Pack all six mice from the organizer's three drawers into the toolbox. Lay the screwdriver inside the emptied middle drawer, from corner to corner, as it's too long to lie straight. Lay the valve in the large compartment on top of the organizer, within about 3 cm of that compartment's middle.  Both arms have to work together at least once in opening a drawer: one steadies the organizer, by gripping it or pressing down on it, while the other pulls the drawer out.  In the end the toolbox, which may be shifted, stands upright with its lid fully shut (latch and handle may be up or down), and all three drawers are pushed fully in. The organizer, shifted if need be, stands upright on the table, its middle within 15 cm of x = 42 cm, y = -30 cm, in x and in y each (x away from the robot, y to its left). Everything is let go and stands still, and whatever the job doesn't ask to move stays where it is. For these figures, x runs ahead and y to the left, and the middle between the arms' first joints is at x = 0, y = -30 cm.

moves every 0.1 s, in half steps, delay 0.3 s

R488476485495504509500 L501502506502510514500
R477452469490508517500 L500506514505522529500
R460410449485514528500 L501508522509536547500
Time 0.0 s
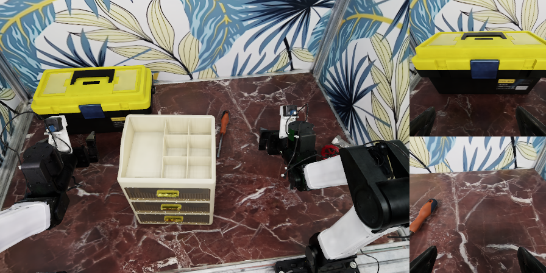C554 R555674386493543590600503507094 L411657369491525596600502509094

R451384436480520538500 L505504527515546562500
R448380426471524539489 L515492530524554569500
R455400414461526538489 L523482531530558574500
R460422407454526531481 L522472533538560577495
R465430401453526525486 L522464535543560579495
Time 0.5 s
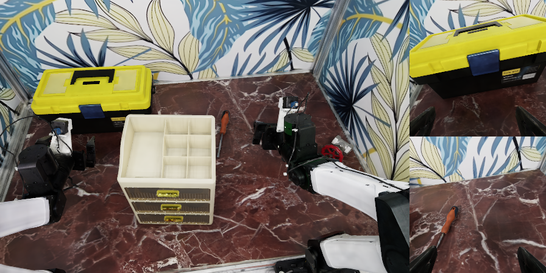C554 R546656379487543589598517506092 L409662372499526597597522495094

R461426401458524517480 L522466535547558578495
R461418401464522514487 L523470531547558578500
R456422406471516503481 L523476527550558576500
R453434414475512493487 L520478522552556576500
R443448417482506480480 L520486518552554574500
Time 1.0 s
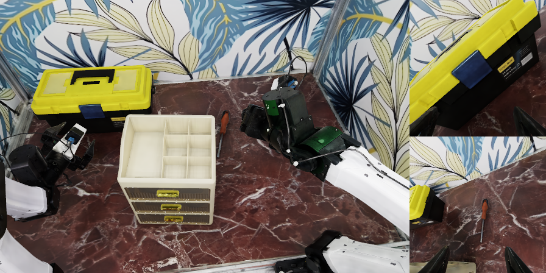C554 R530632364480556581592538497062 L409664378521516596574562473088

R436452422491502471486 L520492514552554572500
R426460425504500462482 L521496512553552566500
R421464433515500457488 L519500510551550562500
R416476442527502457493 L517502506542542551500
R413482450537506458500 L516502502536536540500
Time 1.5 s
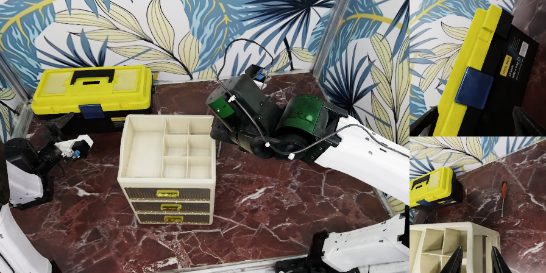C554 R505616344476566571594533501029 L410662385548503588527594481088

R421502469544516467500 L513502495523524527500
R427512486551522478500 L509508495513516514500
R461520508548526487500 L505508493503510506500
R482512520543524497500 L500508496500506502500
R502490520534518504500 L498508498
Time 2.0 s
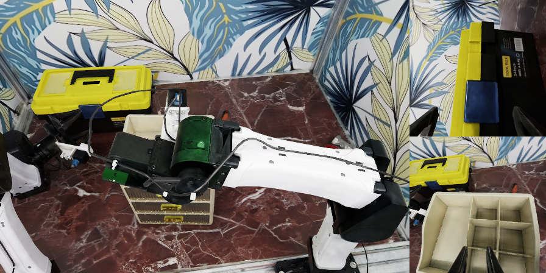C554 R482617332486560579599511509023 L412661387563499578502600499088

R510478515524512503500 L498506500
R511480511518508500500 L498508502
R509484507514504498500 L498508502
R507488507513504495500 L500508500
R507490505511502495500 L500506500
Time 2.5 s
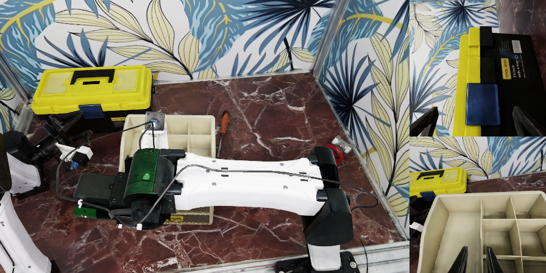C554 R476622333496547588600509500023 L413661386565499576500600501088

R508492503509502495500
R506496501507500495500
R504498500
hold
hold
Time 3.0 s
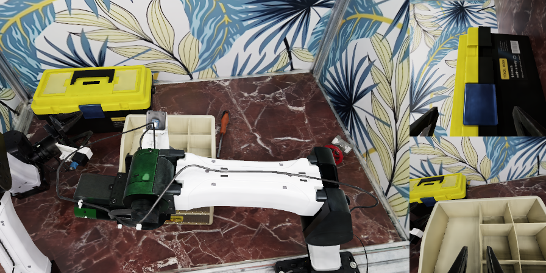C554 R477620334497542591600509499023 L413662386565500576500600500088

hold
hold
hold
hold
hold
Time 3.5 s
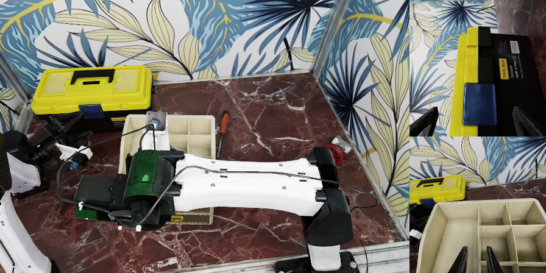C554 R477620334498541591600508499023 L413662386565500576501600500088

R499516508491500495500
R498530518483502488500
R497542524480502484500
R497550528476504483500
R499542526479502490500
R498534522484500498500
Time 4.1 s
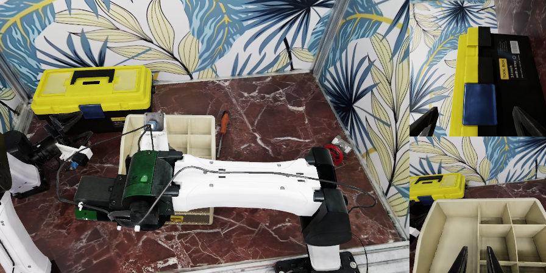C554 R477622334499543590600503500023 L413662386565500576501600500088

R496530518490500503500
R496532516491500507500
R497528512489500509500
R497528510487502509500
R495530506485502506478
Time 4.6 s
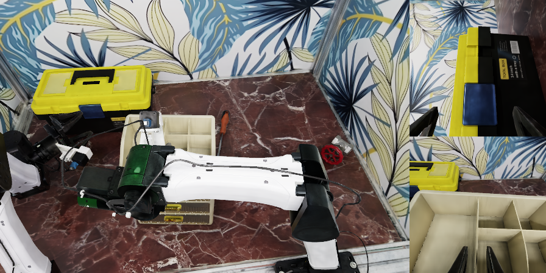C554 R477628339504546589600494499023 L413662386565500576501600500088

R498530504483502504478
R496530502483502504493
R498532498482500502500
R498532498482500500500
R498530498484500500500
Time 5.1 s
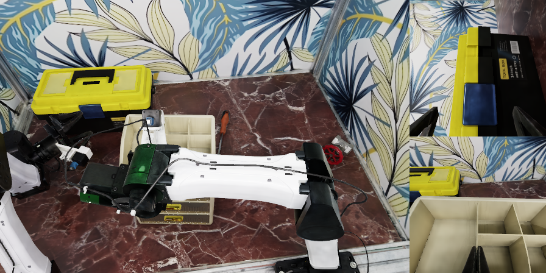C554 R477628340503544590600497498002 L413662386565500576501600500088

R498530498484498500499
R498530498484498500499
R498530498484498500499
R498530498484498498499
R498530498484498498499
R498530498484498498499
R498530498484498498499
